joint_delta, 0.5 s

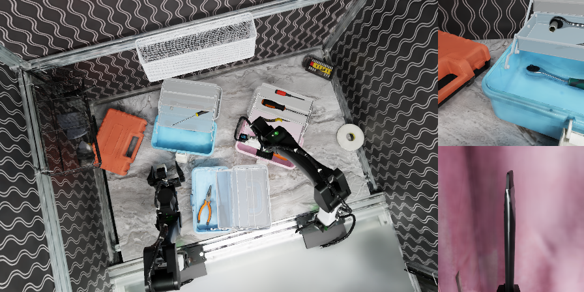R joints 24 115 89 -63 -1 -32, 350 -147 71, 1 2 -100, 83 -56 0, 4. L joints -8 91 19 51 -6 -1, 381 271 91, 94 -2 -35, -3 -100 -3, 93. Camera 212 85 1246, 17 -4 -98, -26 -97 0

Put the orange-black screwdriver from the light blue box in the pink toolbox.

R495515457556499491496
